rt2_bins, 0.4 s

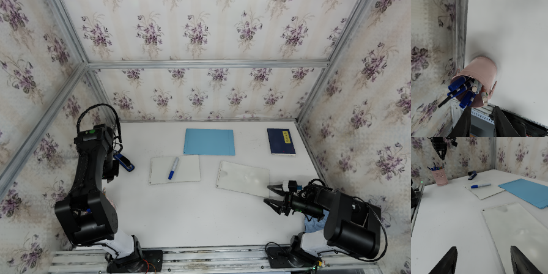R 210 -226 112, 43 89 -14, 89 -44 -9, 60. L 248 429 186, -9 32 -94, 16 -93 -33, 23. Camera -129 56 882, 65 -3 -76, -3 -100 2

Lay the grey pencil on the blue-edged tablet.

0 128 128 128 128 128 128 84 128 128 128 129 127 128 192
